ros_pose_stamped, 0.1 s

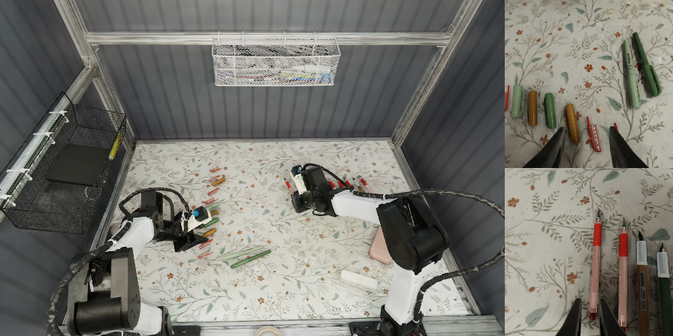R 427 -108 36, 57 24 -78, 37 -93 0, 19. L 278 214 76, 27 -69 -68, -95 -30 -7, 46. Camera -134 61 877, 64 -1 -77, -2 -100 -1
right_pose: {position: {x: 0.4269, y: -0.1080, z: 0.0364}, orientation: {x: -0.928, y: -0.179, z: -0.322, w: 0.065}}
right_gripper: {position: 0.0186}
left_pose: {position: {x: 0.2780, y: 0.2142, z: 0.0761}, orientation: {x: 0.731, y: -0.551, z: 0.342, w: 0.211}}
left_gripper: {position: 0.0458}

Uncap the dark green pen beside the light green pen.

right_pose: {position: {x: 0.4011, y: -0.0881, z: 0.0618}, orientation: {x: -0.892, y: -0.298, z: -0.324, w: 0.104}}
right_gripper: {position: 0.0181}
left_pose: {position: {x: 0.3024, y: 0.1944, z: 0.0900}, orientation: {x: 0.642, y: -0.647, z: 0.336, w: 0.236}}
left_gripper: {position: 0.0463}
